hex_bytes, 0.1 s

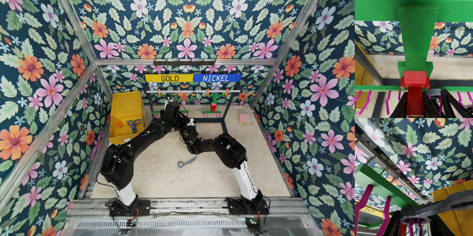R 3 696 601, -35 -17 92, -49 87 -2, 40. L -41 637 586, -1 44 90, 100 -1 2, 16. Camera 886, 0 77 63, 100 0 0

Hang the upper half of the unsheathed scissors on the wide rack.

8007F9801800800800AE6800800800800800800F78
